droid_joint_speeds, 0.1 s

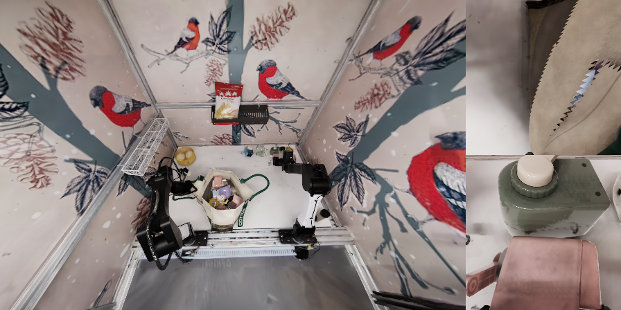R joints -1 118 66 15 -1 -1, 533 -315 51, 79 1 -62, 0 -100 -1, 67. L joints 21 70 58 -73 37 18, 220 281 174, 25 -53 -81, -5 -84 54, 10. Camera -120 59 884, 65 -1 -76, -2 -100 0

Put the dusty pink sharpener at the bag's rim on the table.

[0.01, -0.02, 0.07, -0.06, -0.06, 0.00, 0.62, 0.00, 0.00, 0.00, 0.00, 0.00, 0.00, 0.95]
